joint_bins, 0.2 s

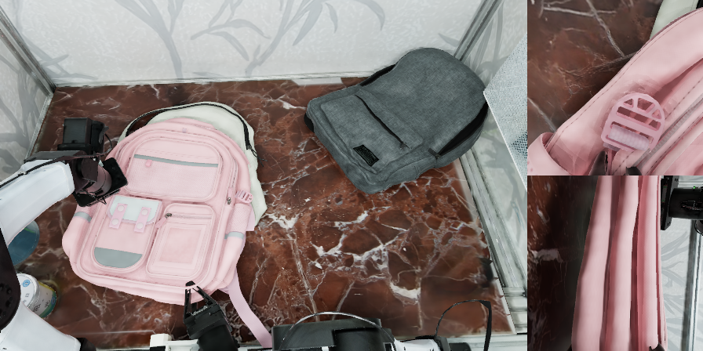R joints 91 128 47 66 63 -76, 142 116 65, 89 44 -13, 11 7 99, 40. L joints -1 102 63 -31 -11 -30, 383 328 61, 34 18 -92, 50 -87 1, 10. Camera -7 -26 789, 48 0 -87, -4 -100 -2

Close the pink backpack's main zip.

128 128 128 128 128 128 2 135 147 161 90 142 133 12
